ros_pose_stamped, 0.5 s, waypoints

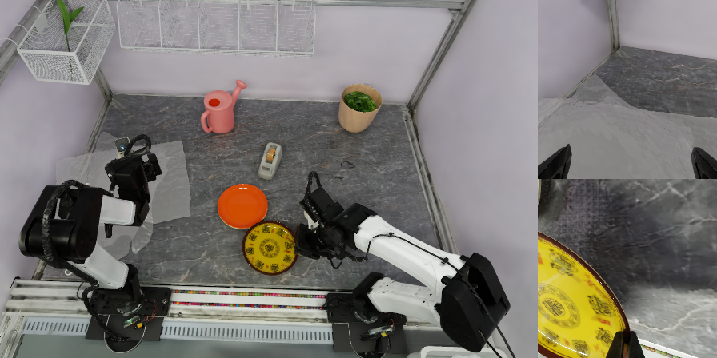R 127 -127 66, 3 40 -91, -9 -91 -41, 5. L 381 364 99, 87 39 -31, 40 -92 -4, 92. Camera -184 -35 901, 54 -1 -84, 3 -100 3
right_pose: {position: {x: 0.1267, y: -0.1271, z: 0.0664}, orientation: {x: -0.977, y: 0.049, z: -0.005, w: 0.208}}
right_gripper: {position: 0.0048}
left_pose: {position: {x: 0.3809, y: 0.3640, z: 0.0988}, orientation: {x: -0.793, y: -0.153, z: -0.573, w: 0.138}}
left_gripper: {position: 0.0924}

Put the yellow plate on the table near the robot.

right_pose: {position: {x: 0.1243, y: -0.1261, z: 0.0335}, orientation: {x: -0.989, y: 0.052, z: 0.017, w: 0.138}}
right_gripper: {position: 0.0000}
left_pose: {position: {x: 0.3810, y: 0.3640, z: 0.0989}, orientation: {x: -0.793, y: -0.153, z: -0.573, w: 0.138}}
